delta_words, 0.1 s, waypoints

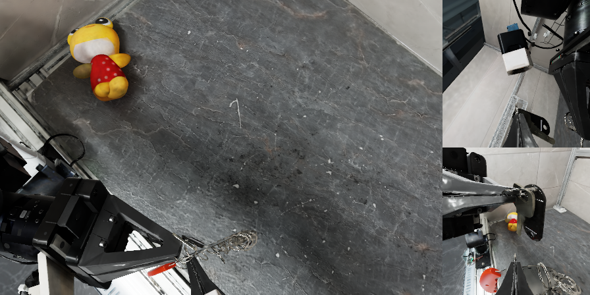R -26 398 -28, -44 23 87, 90 3 44, 1. L -50 330 -3, 97 -20 -14, 13 91 -39, 2. Camera 750, 0 97 26, 100 0 0

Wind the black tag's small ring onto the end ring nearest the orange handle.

R down 1 tipaway 0 close 1 L down 5 near 6 tipaway 2 cw 1 close 2
